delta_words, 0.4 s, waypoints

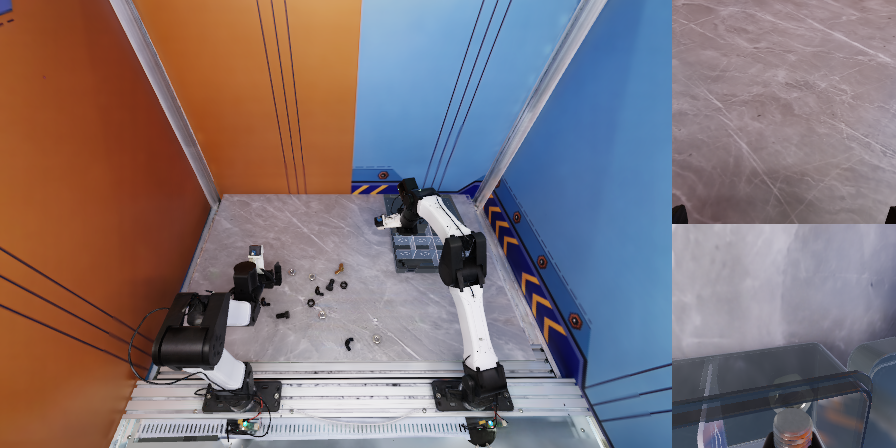R 248 824 661, -4 97 26, 1 -26 97, 15. L -250 805 500, -2 44 90, 100 5 0, 95. Camera 875, 0 76 65, 100 0 0

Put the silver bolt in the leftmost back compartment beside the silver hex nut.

R right 1 down 16 away 9 tipaway 1 tipleft 1 close 15 L right 0
